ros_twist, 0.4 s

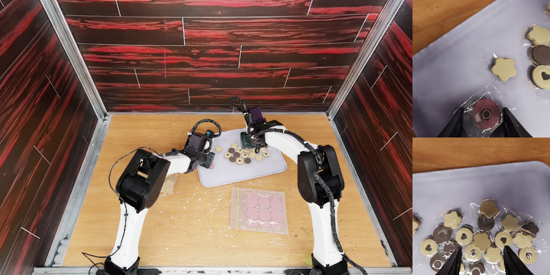R 509 -132 71, 48 4 -88, 10 -99 1, 46. L 481 48 16, 60 -32 -73, -47 -88 0, 42. Camera -126 52 899, 63 0 -78, 0 -100 0

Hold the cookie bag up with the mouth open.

right_twist: {linear: {x: 0.001, y: 0.001, z: 0.000}, angular: {x: 0.00, y: 0.00, z: 0.00}}
right_gripper: {position: 0.047}
left_twist: {linear: {x: 0.005, y: 0.075, z: 0.122}, angular: {x: -0.13, y: -0.04, z: 0.15}}
left_gripper: {position: 0.054}
